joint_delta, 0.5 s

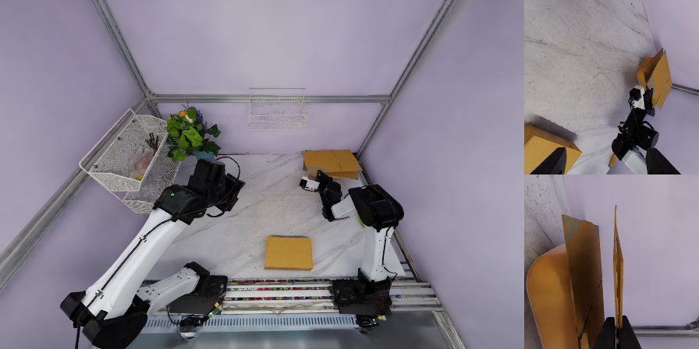R joints 13 123 46 75 10 -88, 510 -213 104, 100 4 -5, 5 0 100, 2. L joints -27 61 72 -55 5 -82, 256 163 288, 59 -40 -70, 57 -41 71, 59. Camera -81 70 798, 63 2 -78, 4 -100 1

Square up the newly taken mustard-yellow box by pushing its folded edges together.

R557324384436484603498 L454520521502453454505
